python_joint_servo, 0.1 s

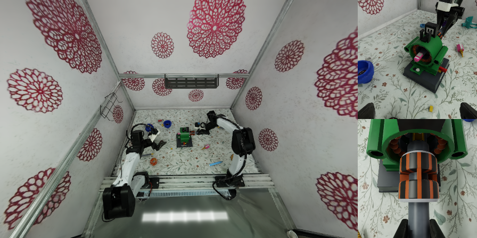R joints 12 110 84 -55 -40 -76, 357 -114 109, 0 64 -76, 100 3 3, 22. L joints 4 56 33 -16 53 32, 262 188 188, 52 -77 -37, -83 -56 0, 93. Camera -137 65 878, 65 -1 -76, -2 -100 0
right.servo_j([0.215, 1.921, 1.459, -0.958, -0.699, -1.327])
right.gripper.move(0.022)
left.servo_j([0.073, 0.969, 0.571, -0.274, 0.920, 0.559])
left.gripper.move(0.093)

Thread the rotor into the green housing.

right.servo_j([0.279, 1.931, 1.467, -0.904, -0.681, -1.240])
right.gripper.move(0.000)
